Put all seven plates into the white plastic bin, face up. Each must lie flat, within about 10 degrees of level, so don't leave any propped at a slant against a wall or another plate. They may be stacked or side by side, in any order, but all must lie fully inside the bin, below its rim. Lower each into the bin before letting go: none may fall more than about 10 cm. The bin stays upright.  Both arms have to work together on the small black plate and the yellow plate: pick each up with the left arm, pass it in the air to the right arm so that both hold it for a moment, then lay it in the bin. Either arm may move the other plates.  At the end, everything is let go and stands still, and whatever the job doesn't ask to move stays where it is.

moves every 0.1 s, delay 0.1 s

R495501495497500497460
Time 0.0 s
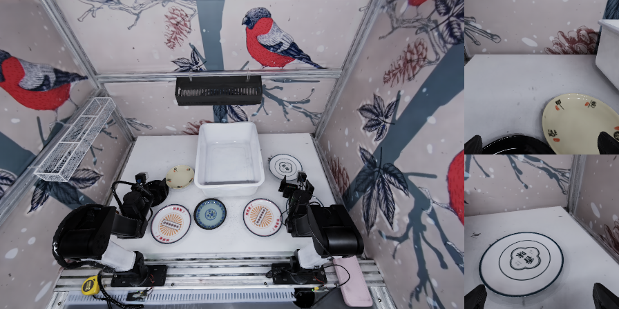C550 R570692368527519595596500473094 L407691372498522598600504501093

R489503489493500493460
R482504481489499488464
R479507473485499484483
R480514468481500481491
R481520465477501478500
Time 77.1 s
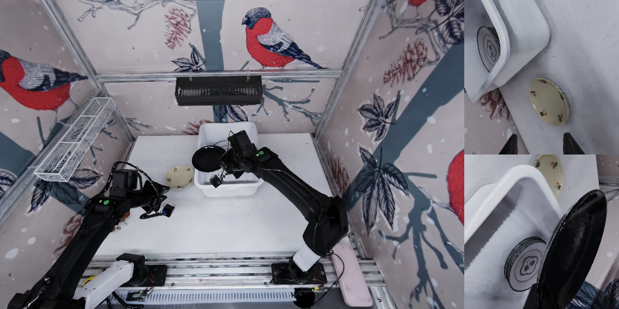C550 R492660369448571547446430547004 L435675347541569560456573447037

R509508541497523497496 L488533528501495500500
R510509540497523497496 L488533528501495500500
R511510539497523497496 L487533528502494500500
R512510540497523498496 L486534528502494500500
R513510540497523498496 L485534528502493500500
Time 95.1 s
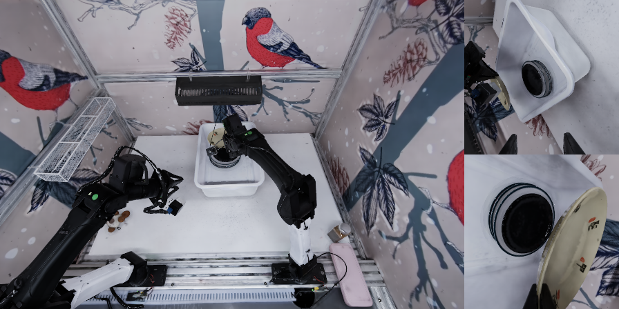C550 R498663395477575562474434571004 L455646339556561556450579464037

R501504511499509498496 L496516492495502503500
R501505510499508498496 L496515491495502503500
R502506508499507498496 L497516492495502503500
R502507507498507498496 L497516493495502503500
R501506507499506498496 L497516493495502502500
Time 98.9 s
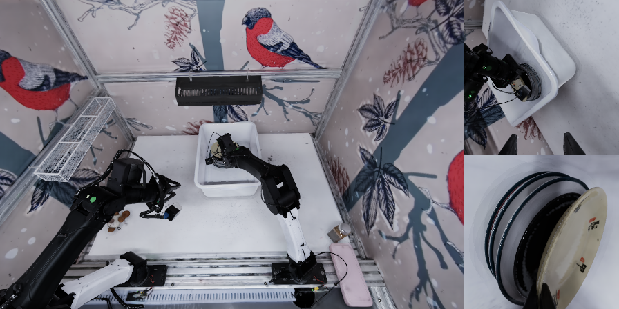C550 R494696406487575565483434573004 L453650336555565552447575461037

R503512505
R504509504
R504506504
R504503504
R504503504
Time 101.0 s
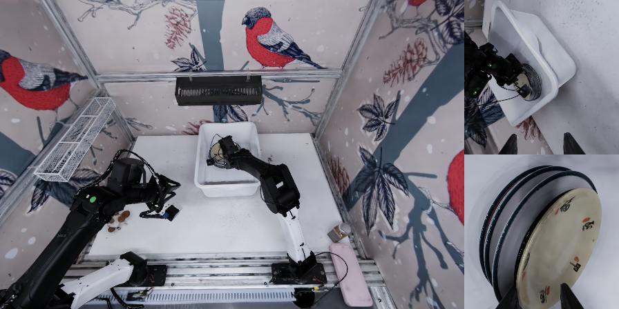C550 R495699408487574566483433572037 L453650336555565552447575461037

R504478482
R505466476
R505449476
R504439477503501502500
R503440477502501502500
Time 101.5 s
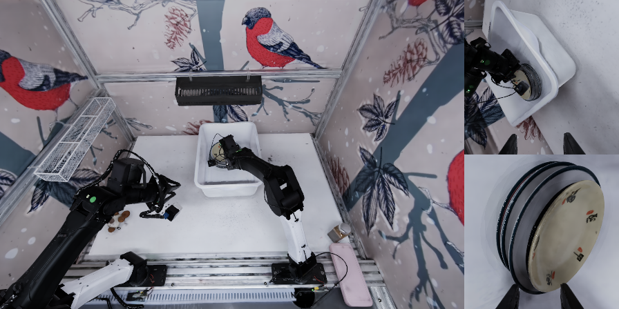C550 R497692402487575565482434573037 L453650336555565552447575461037

R503444477
R503458483
R503470488
R502480492
R501483494
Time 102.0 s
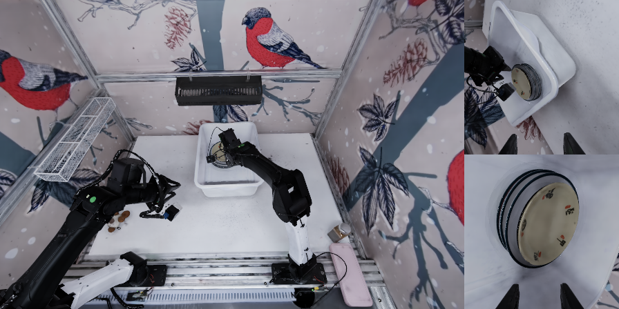C550 R498682398486576564482435574037 L453650336555565552447575461037

R500482496503501501500
R500481497503501501500
R500481498503501501500
R500484499503501502500
R500490500
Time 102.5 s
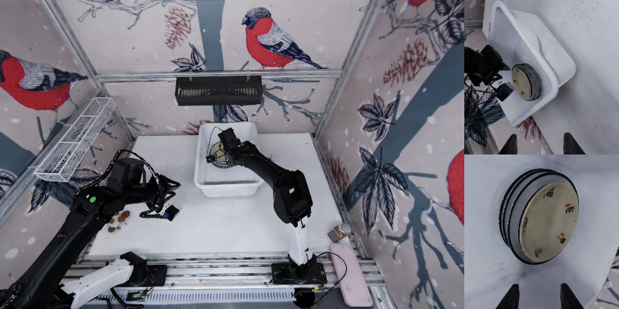C550 R498678397487575565483434573037 L453650336555565552447575461037

R500498499
R500504500
R500505500
R500505500
R500505500
R500505500
R500505500
R500504500
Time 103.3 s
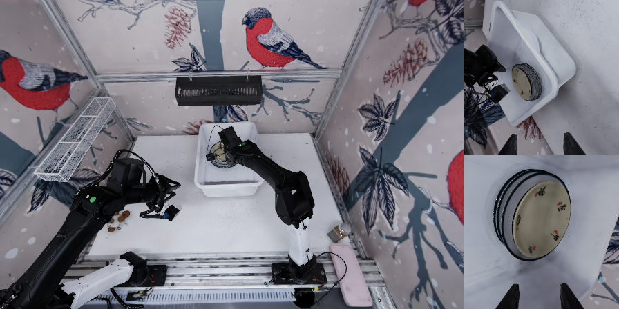C550 R498677397486574566484433572037 L453650336555565552447575461037

R499503500
R499502501
R499502501
R499502500
R500502500
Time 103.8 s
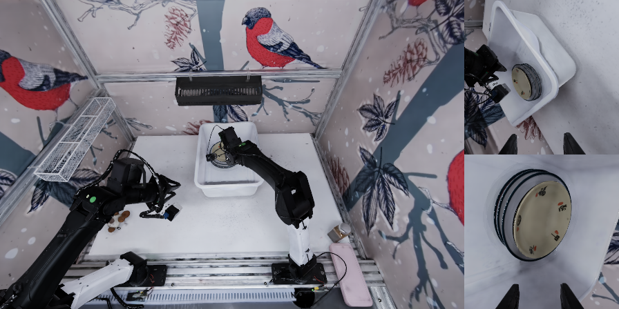C550 R498677397486574566484433572037 L453650336555565552447575461037

R500502500
R500502500
R500502500
R500502500
R500502500
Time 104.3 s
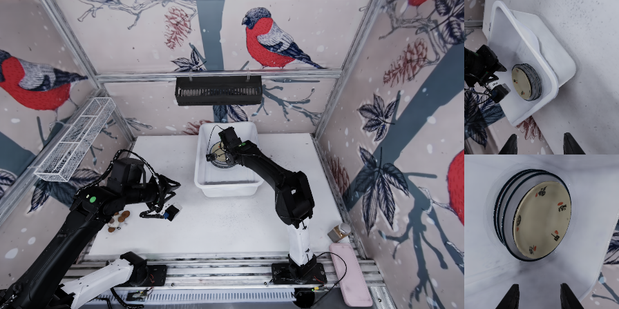C550 R498677397486574566484433572037 L453650336555565552447575461037

R500502500
hold
hold
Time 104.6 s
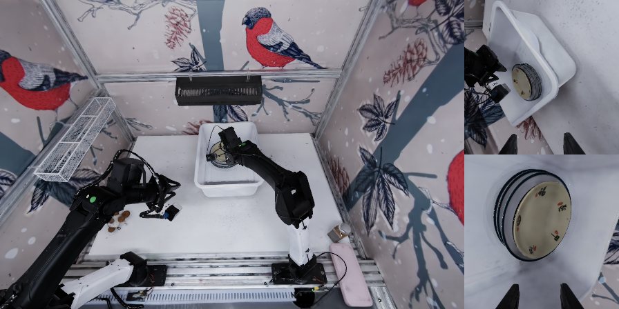C550 R498677397486574566484433572037 L453650336555565552447575461037

done
